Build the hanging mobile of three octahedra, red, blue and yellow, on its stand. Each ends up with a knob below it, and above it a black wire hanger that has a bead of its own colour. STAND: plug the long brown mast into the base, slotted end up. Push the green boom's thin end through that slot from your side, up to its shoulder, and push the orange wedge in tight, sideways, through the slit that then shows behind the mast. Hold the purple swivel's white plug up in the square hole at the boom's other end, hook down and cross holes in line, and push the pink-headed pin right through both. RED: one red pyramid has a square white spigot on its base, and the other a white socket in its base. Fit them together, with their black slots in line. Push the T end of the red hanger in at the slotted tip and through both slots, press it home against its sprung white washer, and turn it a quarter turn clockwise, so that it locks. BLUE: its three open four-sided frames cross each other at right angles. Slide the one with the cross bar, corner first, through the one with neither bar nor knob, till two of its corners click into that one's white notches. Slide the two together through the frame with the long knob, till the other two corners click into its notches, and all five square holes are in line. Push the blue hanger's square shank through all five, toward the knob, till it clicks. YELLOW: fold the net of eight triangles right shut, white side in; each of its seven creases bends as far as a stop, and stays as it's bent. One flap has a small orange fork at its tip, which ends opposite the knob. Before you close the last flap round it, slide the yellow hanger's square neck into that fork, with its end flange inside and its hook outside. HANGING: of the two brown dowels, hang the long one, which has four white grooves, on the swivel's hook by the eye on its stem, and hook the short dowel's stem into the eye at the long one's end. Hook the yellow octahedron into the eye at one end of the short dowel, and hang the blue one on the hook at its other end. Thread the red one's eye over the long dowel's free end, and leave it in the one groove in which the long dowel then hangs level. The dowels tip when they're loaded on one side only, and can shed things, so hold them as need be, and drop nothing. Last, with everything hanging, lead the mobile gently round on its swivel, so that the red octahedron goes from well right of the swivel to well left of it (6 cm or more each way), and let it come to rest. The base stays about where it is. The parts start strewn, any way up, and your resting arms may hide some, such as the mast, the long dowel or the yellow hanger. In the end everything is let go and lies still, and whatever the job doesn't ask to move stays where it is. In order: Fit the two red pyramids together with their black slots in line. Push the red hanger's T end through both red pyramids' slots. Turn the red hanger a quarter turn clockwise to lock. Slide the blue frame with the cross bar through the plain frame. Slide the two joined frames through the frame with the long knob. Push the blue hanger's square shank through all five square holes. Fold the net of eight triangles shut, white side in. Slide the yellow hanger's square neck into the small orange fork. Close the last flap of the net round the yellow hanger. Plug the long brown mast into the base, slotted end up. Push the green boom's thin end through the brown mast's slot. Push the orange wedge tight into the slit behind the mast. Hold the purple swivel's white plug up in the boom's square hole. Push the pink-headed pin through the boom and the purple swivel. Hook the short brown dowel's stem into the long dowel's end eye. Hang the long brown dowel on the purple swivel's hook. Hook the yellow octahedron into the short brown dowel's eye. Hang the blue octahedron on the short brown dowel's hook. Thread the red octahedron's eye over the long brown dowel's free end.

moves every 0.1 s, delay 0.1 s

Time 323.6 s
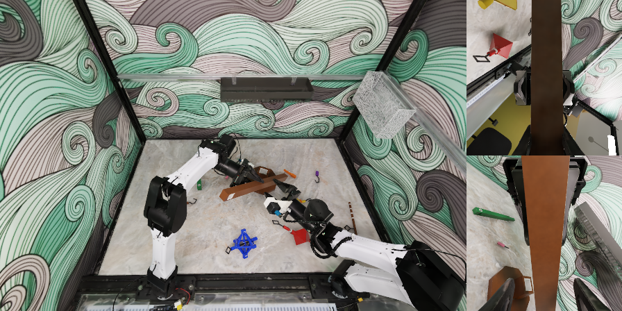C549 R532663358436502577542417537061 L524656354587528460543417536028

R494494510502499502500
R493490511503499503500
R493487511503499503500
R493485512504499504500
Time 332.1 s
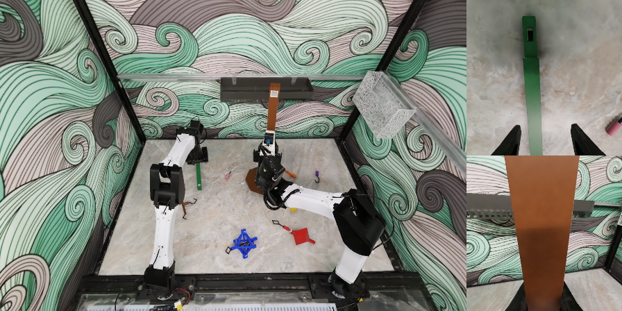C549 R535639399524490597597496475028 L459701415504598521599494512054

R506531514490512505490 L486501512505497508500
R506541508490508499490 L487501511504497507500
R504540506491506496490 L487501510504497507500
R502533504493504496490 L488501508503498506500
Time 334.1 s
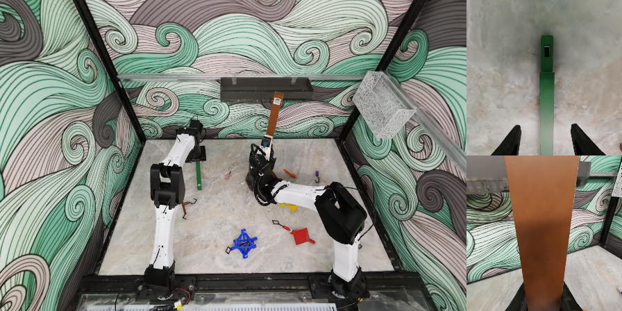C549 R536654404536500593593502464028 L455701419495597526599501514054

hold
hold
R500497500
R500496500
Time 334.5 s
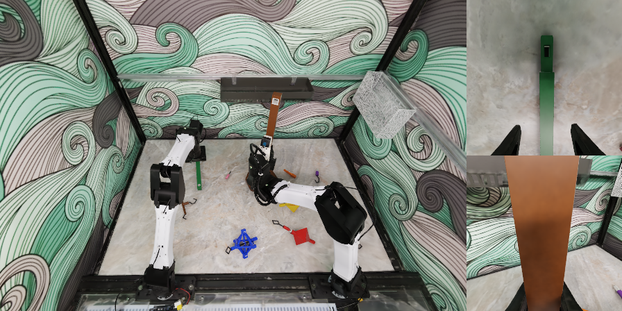C549 R536656404537502593593499463028 L455701419496597525599501514054

R500496500
R500495500
R500495500
R500495500
R500496500 L499511502500500500488
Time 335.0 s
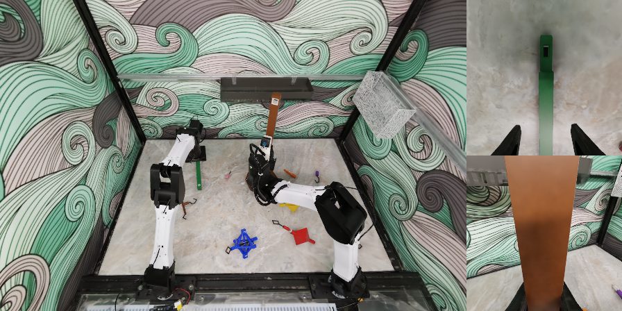C549 R536656404537502593593499463028 L455701419496597525599501514054

R500496500 L499520505499500500488
R500496500 L500525506499500500492
R500496500 L500526508
R500496500 L499524508
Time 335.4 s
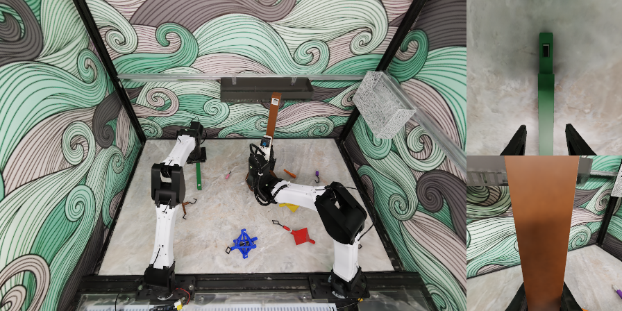C549 R536656404537502593593499463028 L455705419496597524599501514042

R500496500 L499520507
R500496500 L498517506
R500496500 L498516506
R500497500 L498514505
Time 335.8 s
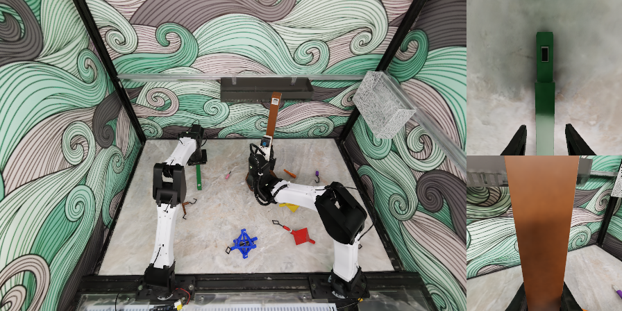C549 R536656404537502593593499463028 L455710420496597524599501514042

R500497500 L498514504
R500498499 L497514504
L497516504
L497515503
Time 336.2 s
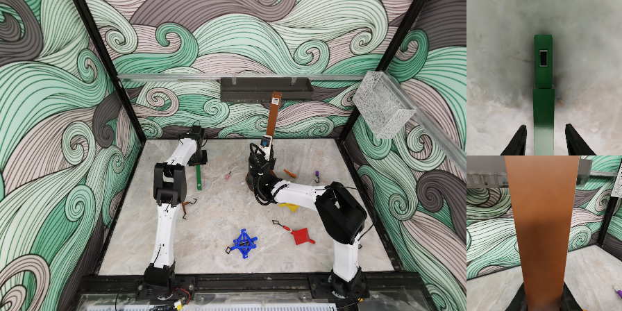C549 R536655404537501593593499463028 L455712421496597525599500514042

L497513502
L497509501
L497507501
L497507501
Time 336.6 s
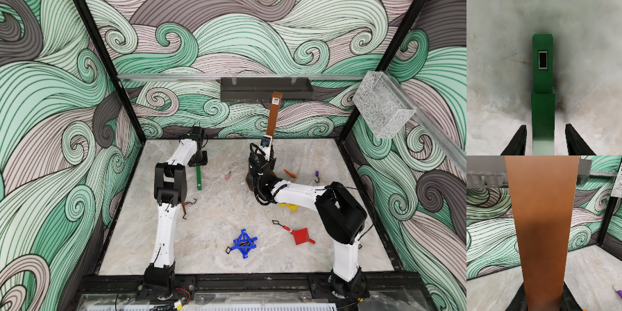C549 R536655404537501593593500463028 L455713422496597525599500514042

L497507501
L497506501
L498505501
L499503500
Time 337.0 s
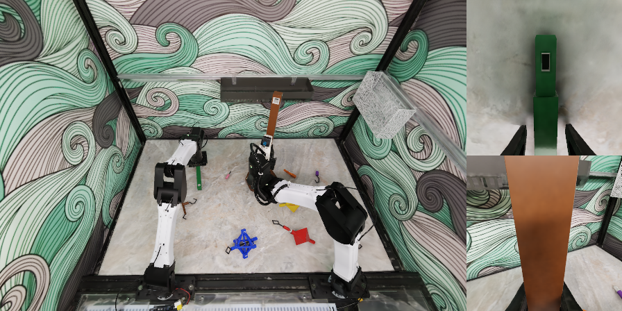C549 R536655404537501593593500463028 L455715422496597525599500514042

hold
hold
hold
L500501500500500500460
L500501500500500500460
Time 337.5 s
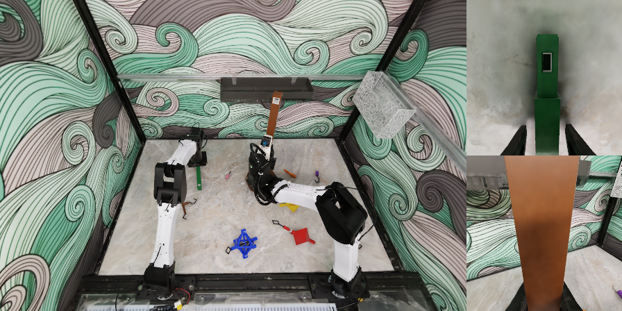C549 R536655404537501593593500463028 L455715422496597525599500514032

L500501499499500500479
L500501499499500500481
L500501499499500500481
L500501499500500500481
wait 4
L500489499
L500477499
L501463498
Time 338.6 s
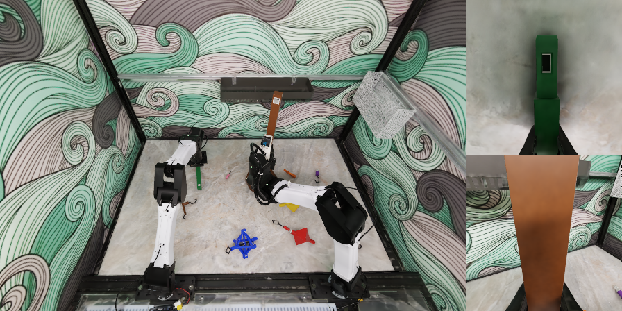C549 R536655404537501593593500463028 L455715422496597525599500514019

L502451499501500499490
L512448493501502493490
L522453483499504488490
L531456472497505481490
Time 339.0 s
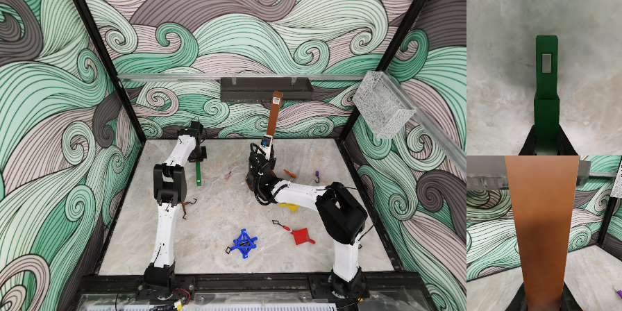C549 R536655404537501593593500463028 L456707422499597524599498513019

L538447470499506477490
L541437471502506474490
L544433473504506472490
L546436472504506471490
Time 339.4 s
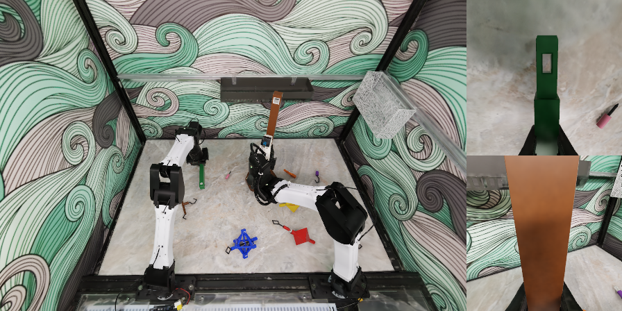C549 R536655404537501593593500463028 L463701413517597516598481510019

L548441472503507471490
L543447478503506474490
L538451483504505478490
L528458490505503484490
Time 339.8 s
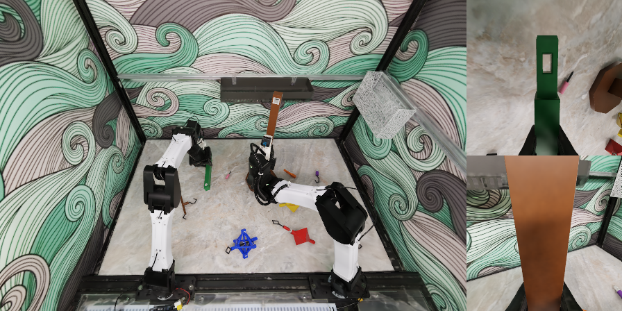C549 R536655404537501593593500463028 L473692404540591513591459506019

L519463494505502489490
L514466498506501492490
L511467499506501494490
L510468500507501494490
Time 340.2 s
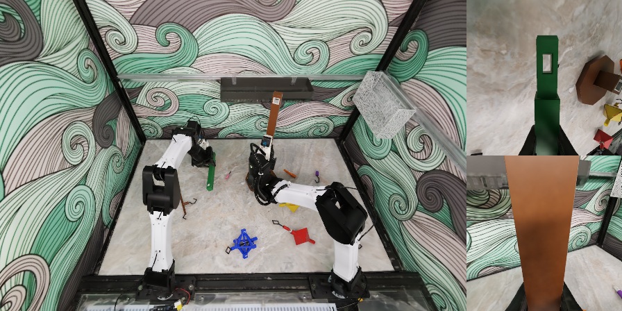C549 R536655404537501593593500463028 L477690403546588511588453506019

L510468499506501495490
L509471500506500496490
L506479500504500497490
L503490501
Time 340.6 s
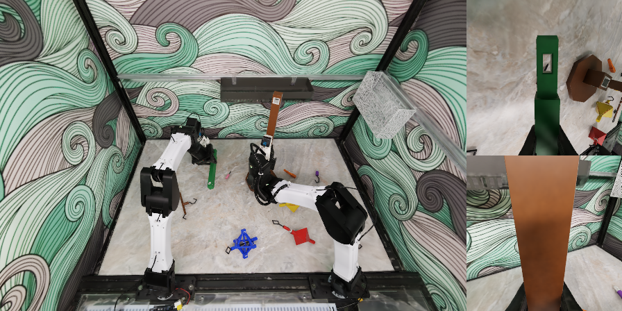C549 R536655404537501593593500463028 L479684402550586515586450503019

L500498502
L499501502
L499501502
L499502502
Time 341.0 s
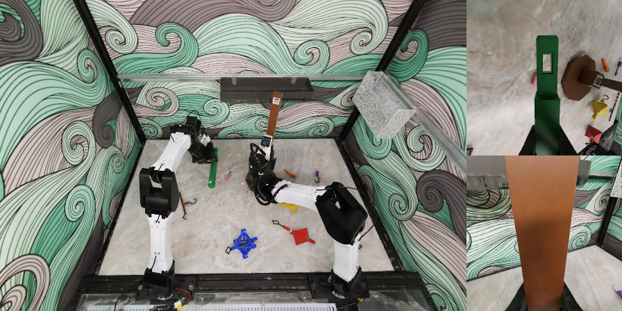C549 R536655404537501593593500463028 L480681402551585516586448503019

L499503501
L499504501
L498505500
L498504500
L499504500
L500504500
R499503500 L500504500
R499506499501501499490 L499504500
R499508498 L499504500
